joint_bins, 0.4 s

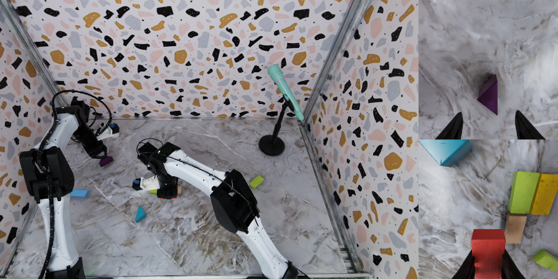R joints 51 133 118 -72 0 -42, 298 54 78, 4 4 -100, 100 4 4, 29. L joints 8 138 125 -72 8 59, 489 351 72, 11 -13 -98, -78 -62 -1, 57. Camera -129 -63 897, 64 -3 -77, -2 -100 3

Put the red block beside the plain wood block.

128 130 116 142 128 128 60 128 130 116 141 128 126 155
